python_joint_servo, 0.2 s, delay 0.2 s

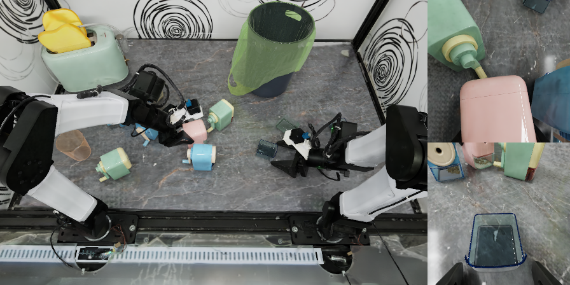R joints -11 90 15 7 -63 -65, 220 -197 17, 33 84 -44, 93 -38 -1, 72. L joints -25 91 46 -18 33 46, 268 78 56, 10 -65 -75, -98 -18 2, 56. Camera -129 -1 703, 49 0 -87, 1 -100 0
right.servo_j([-0.200, 1.574, 0.257, 0.121, -1.091, -1.139])
right.gripper.move(0.072)
left.servo_j([-0.431, 1.590, 0.801, -0.318, 0.580, 0.798])
left.gripper.move(0.056)

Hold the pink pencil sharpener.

right.servo_j([-0.201, 1.574, 0.260, 0.124, -1.107, -1.135])
left.gripper.move(0.040)
